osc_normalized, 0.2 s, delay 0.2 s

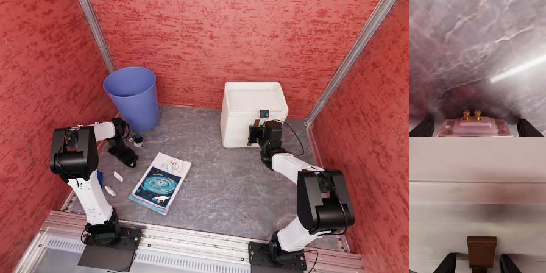R 478 -226 182, 92 13 -37, 15 -99 1, 41. L 328 373 16, -1 0 -100, -48 -88 1, 79. Camera -114 -32 821, 62 4 -78, 10 -99 2

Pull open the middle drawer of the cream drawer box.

[-0.032, -0.004, -0.108, 0.000, 0.000, 0.000, 0.09, 0.000, 0.000, 0.000, 0.000, 0.000, 0.000, -0.78]
